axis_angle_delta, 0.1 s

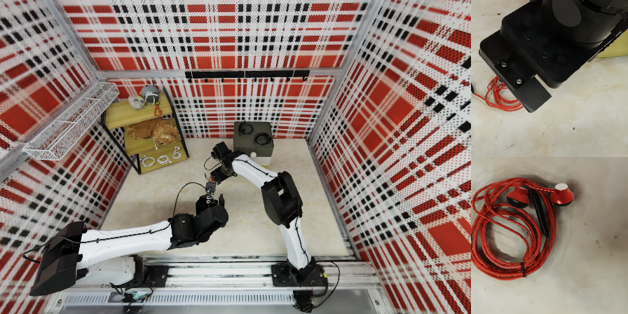R 420 -5 80, 32 22 -92, 60 -80 1, 85. L 255 16 175, 89 -14 -43, -16 -99 -2, 41. Camera -51 -69 794, 64 0 -77, -1 -100 -1

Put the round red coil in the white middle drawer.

right position: -0.5 1.8 -0.9; rotation: -0.34 0.63 0.70 4.3; gripper: 8.6
left position: 0.0 0.0 0.0; gripper: 4.0
